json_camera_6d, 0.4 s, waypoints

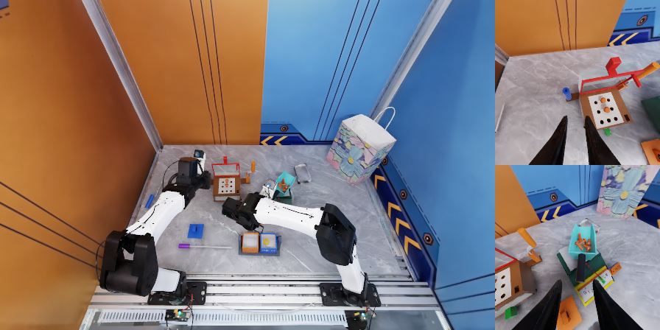R 85 133 825, 43 -25 87, 86 42 -30, 42. L -183 41 876, 13 -19 97, 99 12 -11, 24. Camera 879, 0 -64 -76
{"right": {"position": [0.085, 0.133, 0.825], "rotation": [0.283, -0.873, -0.398, 0.856, 0.417, -0.305], "gripper": 0.042}, "left": {"position": [-0.183, 0.041, 0.876], "rotation": [0.095, -0.974, -0.206, 0.987, 0.119, -0.106], "gripper": 0.024}}

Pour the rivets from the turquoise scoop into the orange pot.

{"right": {"position": [0.086, 0.145, 0.843], "rotation": [0.295, -0.864, -0.407, 0.797, 0.458, -0.394], "gripper": 0.043}, "left": {"position": [-0.183, 0.042, 0.876], "rotation": [0.095, -0.974, -0.206, 0.987, 0.119, -0.106], "gripper": 0.024}}
